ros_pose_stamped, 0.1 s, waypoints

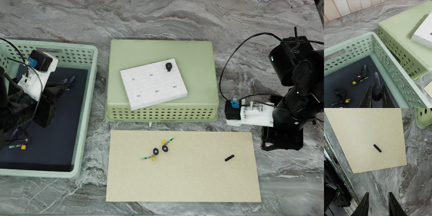R 212 -253 124, -11 7 -99, 95 -28 -12, 30. L 339 201 114, 71 -44 -55, -54 -84 -3, 14. Camera 4 9 712, 43 -6 -90, -3 -100 6
right_pose: {position: {x: 0.2122, y: -0.2528, z: 0.1236}, orientation: {x: -0.799, y: -0.598, z: 0.022, w: 0.059}}
right_gripper: {position: 0.0296}
left_pose: {position: {x: 0.3394, y: 0.2005, z: 0.1144}, orientation: {x: 0.842, y: -0.256, z: 0.459, w: 0.120}}
left_gripper: {position: 0.0138}

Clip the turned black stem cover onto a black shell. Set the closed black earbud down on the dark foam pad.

right_pose: {position: {x: 0.2124, y: -0.2678, z: 0.1226}, orientation: {x: -0.748, y: -0.663, z: 0.017, w: 0.028}}
right_gripper: {position: 0.0292}
left_pose: {position: {x: 0.3212, y: 0.2132, z: 0.0658}, orientation: {x: 0.882, y: -0.238, z: 0.391, w: 0.111}}
left_gripper: {position: 0.0000}
